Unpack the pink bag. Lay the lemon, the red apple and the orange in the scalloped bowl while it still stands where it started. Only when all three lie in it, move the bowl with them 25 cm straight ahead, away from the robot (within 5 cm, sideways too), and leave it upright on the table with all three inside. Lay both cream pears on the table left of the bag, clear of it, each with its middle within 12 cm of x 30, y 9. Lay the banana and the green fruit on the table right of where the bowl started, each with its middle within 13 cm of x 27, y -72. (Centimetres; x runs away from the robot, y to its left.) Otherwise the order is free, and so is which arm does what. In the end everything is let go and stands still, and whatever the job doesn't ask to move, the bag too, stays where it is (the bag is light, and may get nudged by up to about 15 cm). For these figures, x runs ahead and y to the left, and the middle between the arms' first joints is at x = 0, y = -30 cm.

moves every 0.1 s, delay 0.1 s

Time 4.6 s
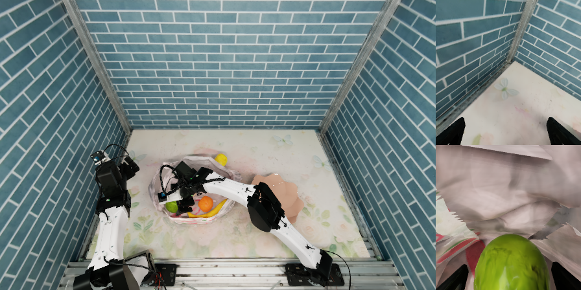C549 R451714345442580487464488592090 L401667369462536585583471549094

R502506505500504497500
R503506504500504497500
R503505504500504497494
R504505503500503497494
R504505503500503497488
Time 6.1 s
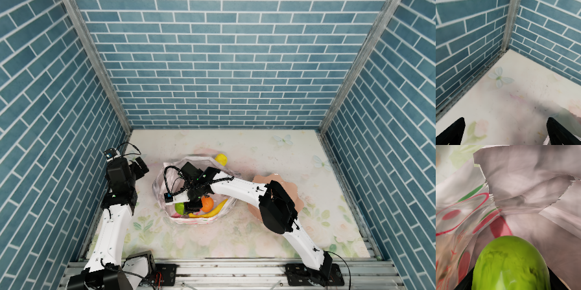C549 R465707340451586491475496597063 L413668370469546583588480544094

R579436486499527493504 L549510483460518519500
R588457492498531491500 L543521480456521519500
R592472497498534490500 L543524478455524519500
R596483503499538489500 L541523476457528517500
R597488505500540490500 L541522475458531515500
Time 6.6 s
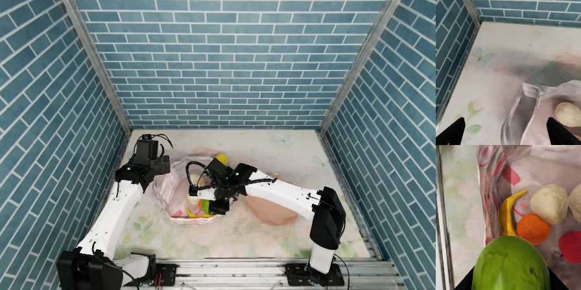C549 R496689334462592503509500600063 L436668370481573566598512516094

R595488504503541492500 L541525475460535511500
R595489504505542493500 L544527475461537508500
R595490504507542494500 L544534474462540504500
R595492504508543495500 L544538474464542501500
R596494503509542496500 L539548476466543497500
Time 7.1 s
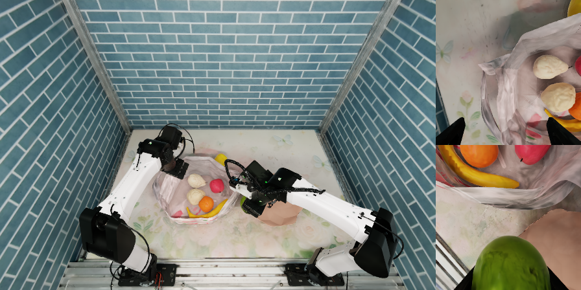C549 R532686334480596520558495582063 L454676367493593535592519467094

R596495502510542497500 L536554477468543494500
R595495502512540498500 L527553480474537492500
R594496501514538498500 L520548483480532492500
R593498501514535499500 L512531485487521493500
R591499501515532500500 L508517487492513495500
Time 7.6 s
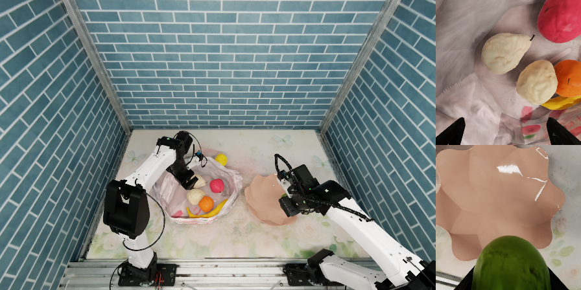C549 R570685335500593537592486536063 L464695363506600504570499428094

R585505502515526500500 L504507490494507497500
R576511505516519500500 L502505490495504498500
R556519509516510500500 L501505489494503499500
R542522513516504500500 L500505489494502499500
R520511517514497498500 L499505489494502499500
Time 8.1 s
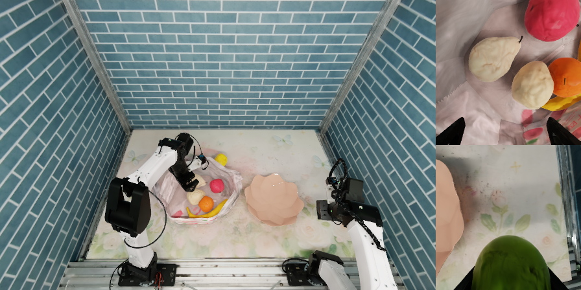C549 R605693331518589542598485489063 L466696363510600502563495423094

R508497519513494497500 L499505490495501500500
R502488519512493496500 L498504492496500500500
R500490514510494497500 L498502496
R500492511508495497500 L498500498
R500493509507496497500
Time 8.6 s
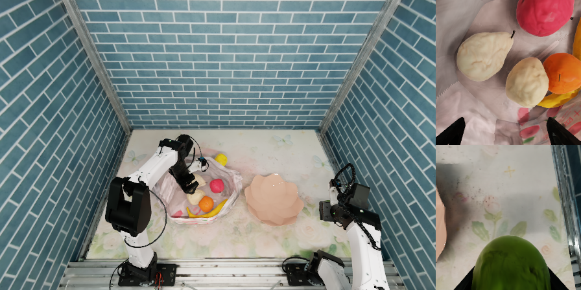C549 R608695334517586547598486489063 L466698360511599498562492422094

R500494507506497498500
R500497504504498499500
R500499502
hold
hold
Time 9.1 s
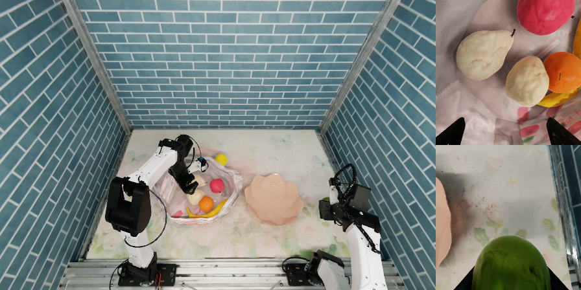C549 R608694336517583553599485492063 L465698360511599497562491422094

hold
hold
R509508499500503500500 L501490504504511501494
R518516499501505501500 L501480507507523501494
R523529499503507501500 L505477515511536501494
R523538502504507502500 L509478523514545502500
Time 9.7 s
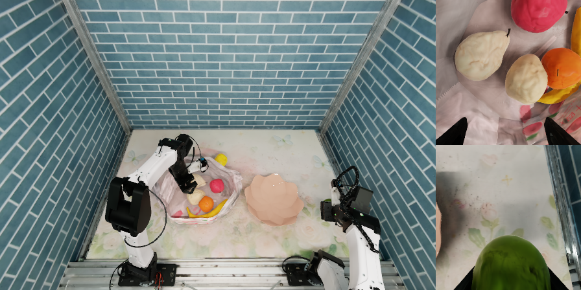C549 R611697335519583552598486488063 L466696361511599498554493416088

R515535505505504501500 L510489525515550504500
R510527508505502499500 L511501524515553506500
R507517511506500498500 L511513521515554508500
R506514510505499498500 L512518523517555508500
R505508508504499498500 L510525521517555509500
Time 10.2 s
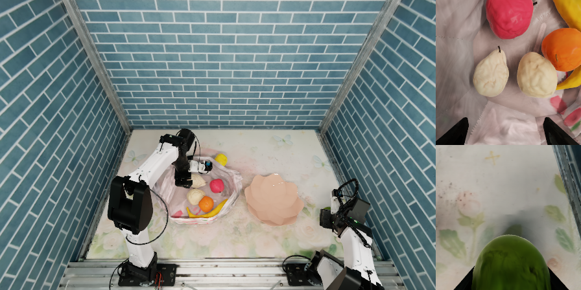C549 R615712334520583552598489481063 L468694367510599507500507400086

R503502506503499498500 L510529522518555510500
R503497506502500499526 L511537523515543508500
R502497504501500499526 L512543525513532506500
R501499502501500500517 L511539524510519504500
R500499502 L510532522509511502500
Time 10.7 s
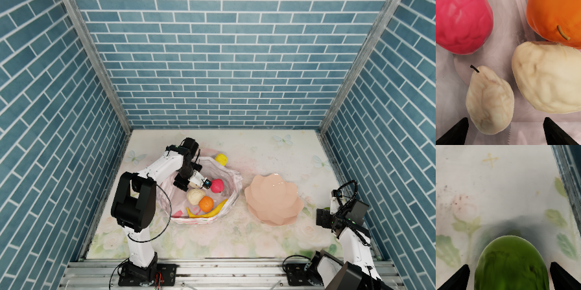C549 R616713335521581555597487482088 L469709372509599514449516415086

R498488498 L509518515507506501500
R497478493 L506511507503504502500
R486457488498499500500 L504506502502503502500
R477440486497498500500 L504503502502502502500
R458446485494497501500 L504502501502502501494
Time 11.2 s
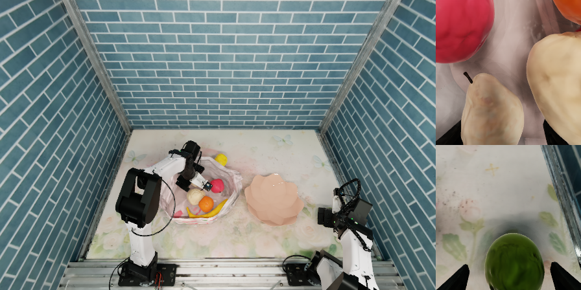C549 R615705335522579557597486482088 L470715376509598518444520419086

R444463483489498504500 L504501501501502501494
R438486482484500505500 L503501501501501501488
R445494482483504503500 L502501501500501501488
R447497488483507500500 L501501501500500501488
R445496494485508498500 L500501501500500500488
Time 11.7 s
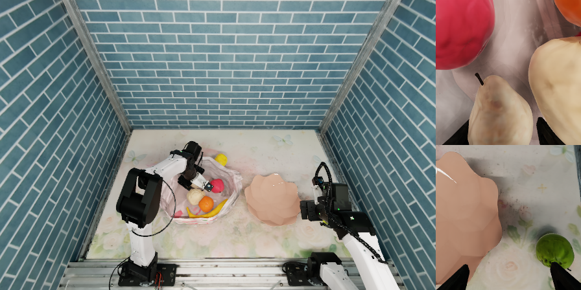C549 R588690335508584554599488504088 L471715376509598519443520421069

R440493501487507498500 L500487501500500500488
R437491505489506498500 L500474501500500500488
R434490507490503499500 L497451501500494500488
R430489508490500500500 L495432501500489499488
R428491508490498500500 L481418497499480499488
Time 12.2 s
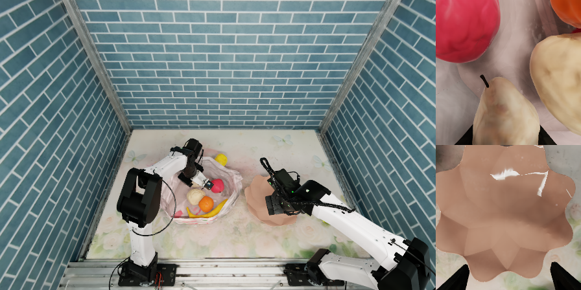C549 R556689338505593536598490515088 L471710377507598518443518420054

R425492507488495501500 L467411490497472499494
R423494505488493501496 L446420483496465499494
R423495504487492501500 L428433478494459500494
R423501501487491501500 L415454473493455500504
R425505500487491501500 L413466474494453501500
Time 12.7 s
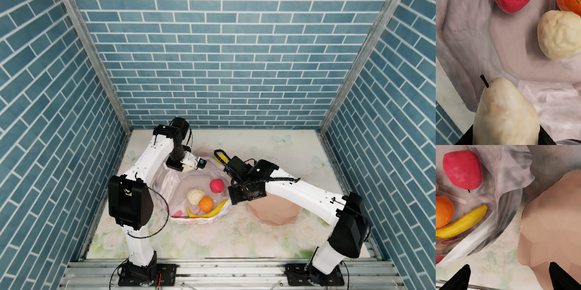C549 R521687345496597525596497527085 L457683378502598518474518405054

R429516498488492500500 L413475475497452501500
R433523497489492499500 L414477478500452501500
R450528494491494497500 L416487481503453502500
R464529492492496497500 L417496483505454503500
R487519491494498496500 L430518485506457503500
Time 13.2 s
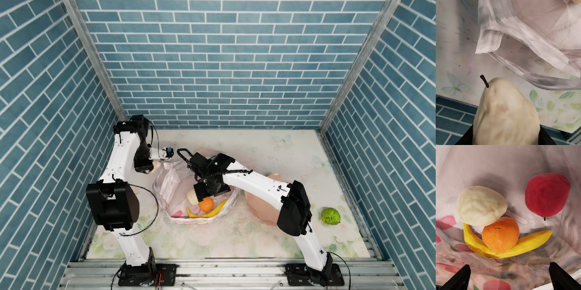C549 R489695348489598514592505538085 L422680371491599509532511406054

R499507492496499496500 L441537489507459504500
R504500494498500496500 L460542496508466504500
R505498495499500497500 L473537506511472505500
R505499495499500496500 L483516512512481505500
R506501494498500496500 L488502512511488504500
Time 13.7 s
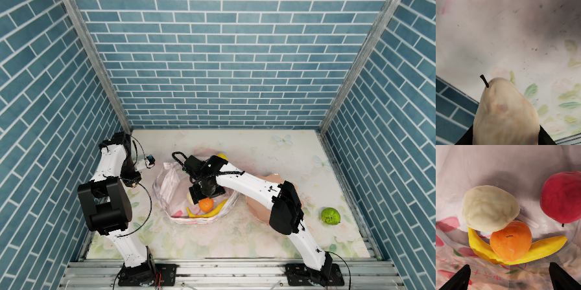C549 R486698347489599511592506539085 L405698364485599502567511427054

R505501495499500496500 L490492511509492503500
R504501496499501497500 L492492506507494502500
R503502498 L493492502505495501500
R502502500 L494492501504496501500
R501501502 L495492500503497501500
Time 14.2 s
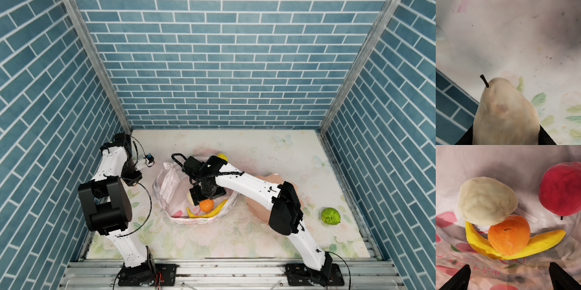C549 R487698345492599509592504539085 L404699367483598507571517432054

R500500502 L497493500503498501500
R500499502 L499494500
L499496500
hold
hold
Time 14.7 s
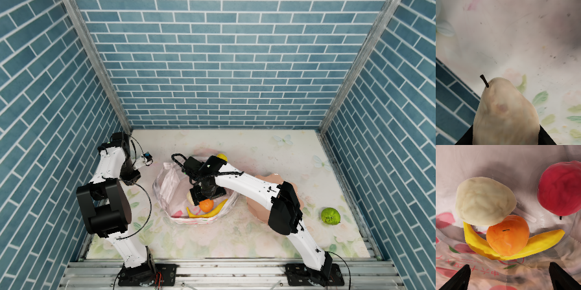C549 R488699346492599509592504538085 L403697367482598509573520434054

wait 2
R498513501
R496526501
R496540502 L499516499499497500500
R495547502 L498530499499494500500
R493542504 L499541499499492500500
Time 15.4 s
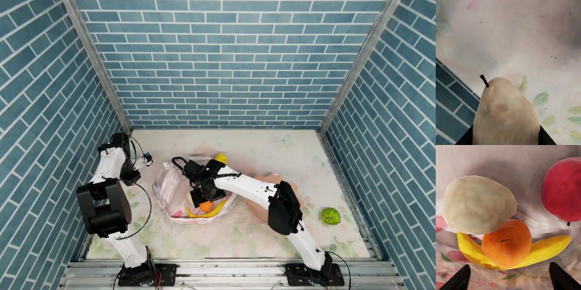C549 R488705346493599509592503538085 L403699366482598509573520435054

R492536505 L498544502500492501500
R494523504 L497541506501494501500
R497513502 L498537507501496501500
R499507501 L498524508
R501506499 L499514507
